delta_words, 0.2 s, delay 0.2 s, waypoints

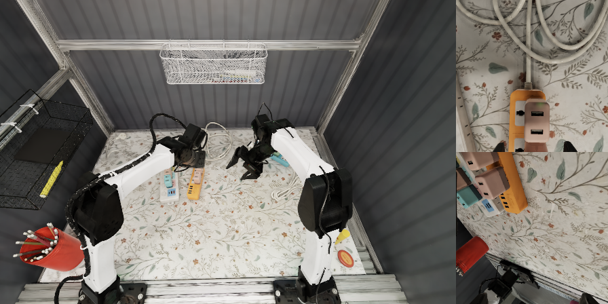R 26 612 407, -63 76 -11, 75 57 -34, 68. L -136 667 497, 6 87 49, 100 -1 -10, 44. Camera 793, 0 77 63, 100 0 0

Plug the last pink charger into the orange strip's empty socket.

R right 0 tipaway 0 open 1 L up 20 near 6 tipaway 1 cw 1 open 1
